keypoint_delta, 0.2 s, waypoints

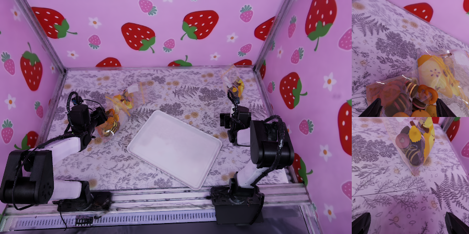R 301 857 568, 17 54 82, 98 -19 -8, 93. L -351 803 536, -6 52 85, 90 -35 28, 67. Camera 913, 1 84 54, 100 -2 0

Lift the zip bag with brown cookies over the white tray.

L511484497509486499549511504
